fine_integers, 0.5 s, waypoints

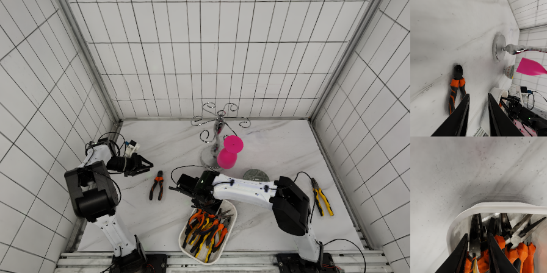R 198 51 63, 17 -4 -98, -51 -86 -6, 29. L 354 306 110, 25 -74 -63, 2 -64 77, 28. Camera -132 57 884, 65 0 -76, -1 -100 -1
19794,5134,6313,-30073,8275,-2708,2923,35374,30636,11030,22566,1615,2742,2805

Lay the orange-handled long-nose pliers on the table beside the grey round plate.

19876,5559,5257,-29895,8110,-2319,2852,32848,30332,12239,26843,-417,3059,4084
